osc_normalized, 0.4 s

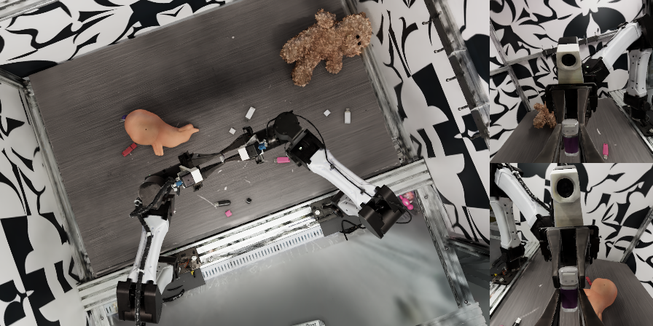R 260 -3 313, -3 100 -4, 98 4 20, 16. L 255 17 331, 2 -99 10, -97 -4 -25, 17. Camera 172 -28 1389, 5 -1 -100, -34 -94 0

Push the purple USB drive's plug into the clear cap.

[-0.002, 0.002, 0.003, 0.005, -0.008, 0.002, 0.80, -0.006, -0.002, 0.017, 0.007, -0.004, 0.001, 0.78]
